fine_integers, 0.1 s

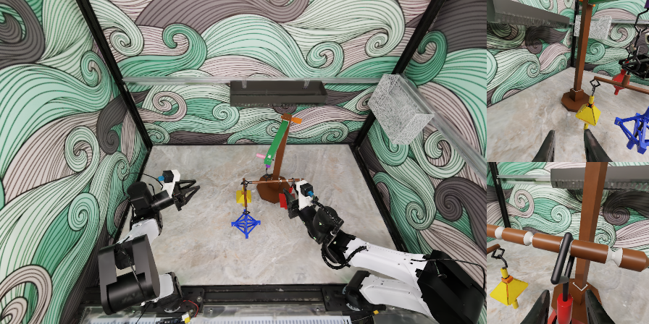R 304 -100 220, 92 39 -2, 39 -92 5, 36. L 322 242 221, 54 -84 -2, -84 -54 5, 31. Camera -135 75 876, 65 -1 -76, -1 -100 1
30378,-9979,21987,-20340,-4676,-20116,3579,32191,24202,22071,16467,-8455,15606,3059

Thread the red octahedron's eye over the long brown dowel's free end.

30200,-9887,22764,-19555,-5183,-19640,3602,32967,25300,21587,16867,-8055,15738,3132
